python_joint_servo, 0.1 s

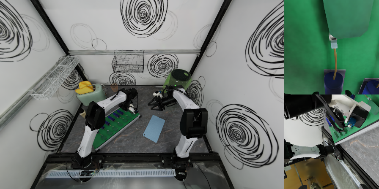R joints 2 107 90 -87 -65 -9, 310 -138 231, -13 90 -41, -4 -42 -91, 57. L joints -35 134 116 -74 -14 84, 392 76 68, 13 21 -97, -87 50 0, 30. Camera -55 -71 801, 64 0 -77, 0 -100 0
right.servo_j([0.035, 1.862, 1.576, -1.513, -1.129, -0.151])
right.gripper.move(0.057)
left.servo_j([-0.611, 2.331, 2.025, -1.285, -0.243, 1.467])
left.gripper.move(0.030)

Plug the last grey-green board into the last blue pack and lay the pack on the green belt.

right.gripper.move(0.059)
left.servo_j([-0.612, 2.277, 2.162, -1.431, -0.243, 1.466])
left.gripper.move(0.031)
